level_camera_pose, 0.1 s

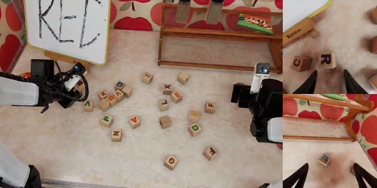R 379 624 483, 24 39 89, 97 -16 -20, 95. L -241 687 513, 25 74 62, 73 28 -62, 52. Camera 712, 1 81 59, 100 -1 0
R595656371524539589597484480095 L440672378525574562573528438052

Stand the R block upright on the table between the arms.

L441664383523576560554542427052
